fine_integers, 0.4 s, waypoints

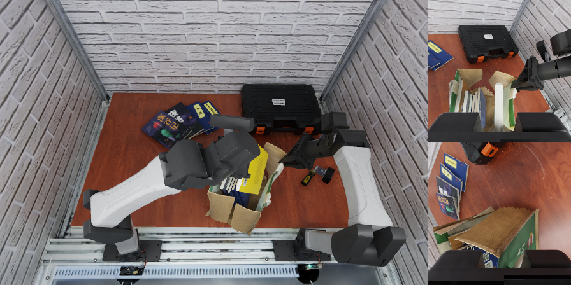R 244 -220 232, 34 45 -83, -47 -68 -56, 11. L 164 -66 375, 63 -49 -60, -39 -87 30, 9. Camera -118 25 928, 54 -1 -84, -1 -100 1
24381,-22019,23163,-24417,7760,-2558,1148,16375,-6645,37507,24460,-3437,10665,934

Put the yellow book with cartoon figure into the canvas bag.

24385,-22003,23161,-24414,7768,-2555,0,19561,-10545,25069,26416,-4224,6737,0
